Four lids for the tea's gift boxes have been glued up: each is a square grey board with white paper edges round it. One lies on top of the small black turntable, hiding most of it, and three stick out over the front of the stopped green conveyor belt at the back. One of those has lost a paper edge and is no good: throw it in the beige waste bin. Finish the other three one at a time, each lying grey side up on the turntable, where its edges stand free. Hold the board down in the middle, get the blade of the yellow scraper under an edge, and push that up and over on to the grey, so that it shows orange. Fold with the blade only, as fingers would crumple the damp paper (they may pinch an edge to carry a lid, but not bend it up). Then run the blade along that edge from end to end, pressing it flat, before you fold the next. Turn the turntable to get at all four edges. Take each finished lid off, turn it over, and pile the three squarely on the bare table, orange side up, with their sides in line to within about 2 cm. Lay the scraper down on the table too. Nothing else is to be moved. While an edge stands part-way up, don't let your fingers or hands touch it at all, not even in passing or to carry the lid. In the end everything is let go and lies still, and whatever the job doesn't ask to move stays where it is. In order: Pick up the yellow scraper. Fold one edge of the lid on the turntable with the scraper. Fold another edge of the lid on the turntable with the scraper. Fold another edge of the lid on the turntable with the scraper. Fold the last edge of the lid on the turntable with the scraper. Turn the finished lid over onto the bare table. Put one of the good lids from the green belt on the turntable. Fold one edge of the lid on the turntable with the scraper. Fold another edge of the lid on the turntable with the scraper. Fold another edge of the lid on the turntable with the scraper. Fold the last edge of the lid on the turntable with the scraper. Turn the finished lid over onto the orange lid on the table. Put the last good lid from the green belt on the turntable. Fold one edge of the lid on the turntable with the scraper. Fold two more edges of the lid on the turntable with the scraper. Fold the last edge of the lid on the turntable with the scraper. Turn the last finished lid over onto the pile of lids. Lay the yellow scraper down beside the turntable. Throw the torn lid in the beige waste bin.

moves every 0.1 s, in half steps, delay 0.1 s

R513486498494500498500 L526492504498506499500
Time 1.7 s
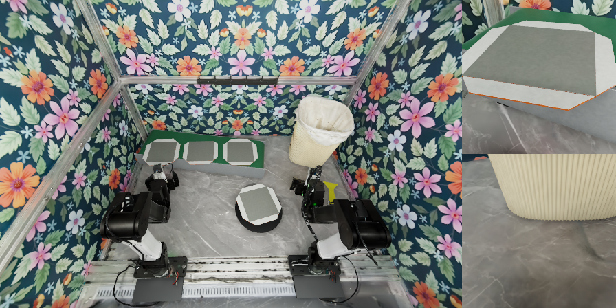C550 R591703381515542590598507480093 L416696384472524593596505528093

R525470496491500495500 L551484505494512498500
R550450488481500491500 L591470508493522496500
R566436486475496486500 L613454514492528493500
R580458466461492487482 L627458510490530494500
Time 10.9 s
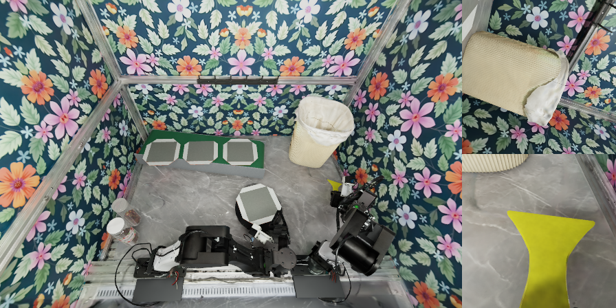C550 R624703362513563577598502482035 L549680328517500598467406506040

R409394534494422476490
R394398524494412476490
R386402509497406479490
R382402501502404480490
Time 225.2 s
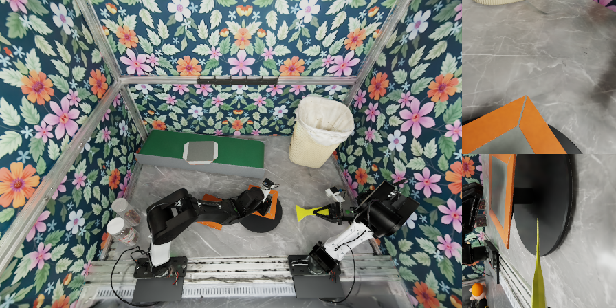C550 R589695334412543521544590503007 L545696349569546556569479431014

R492480491487500515494 L514366451460416364531
R489478491487500515494 L502374449458414357519
R488478489488500514494 L485384444458416351511
R488476489488500514494 L475390441459418344500
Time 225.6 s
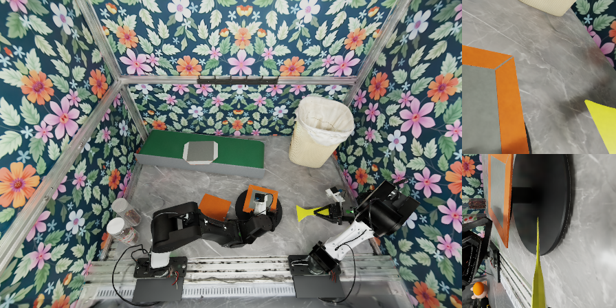C550 R589696334412542520544590502007 L544697335559535572575442467044

R488476489488500514494 L465398443463424342500
R487476491488502514494 L459408443466430342500
R485474490490502515494 L465428461472442359500
R485474490490502515494 L476446473478452374500
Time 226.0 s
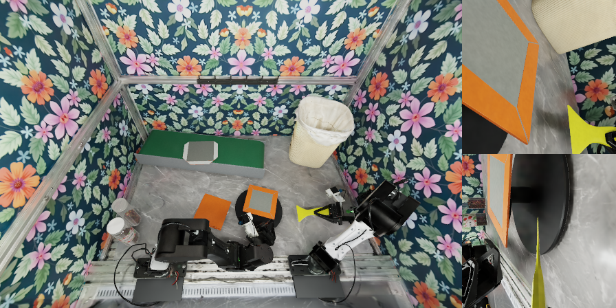C550 R590696334412543520544590502007 L539699324549523584551414494044

R485474490490502515494 L491468492485466399500
R485474490490500515494 L503482503490478417500
R485474490490500515494 L514478505494486428500
R485474490490500515494 L521468503494492434500
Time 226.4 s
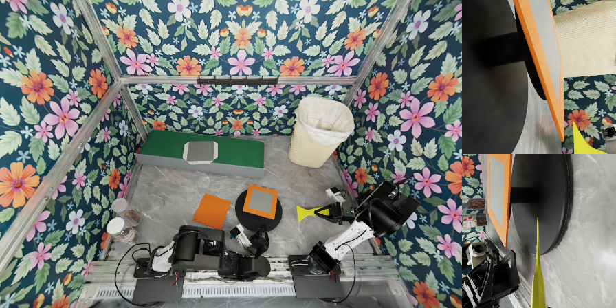C550 R590696334412543520544590502007 L534708323540517590531405504044

R485474490490500515494 L526442501496494435500
R484474488490500515494 L530424499496494438500
R485474490490500515494 L530418499498496442500
R485474490490500515494 L528418498496496446500
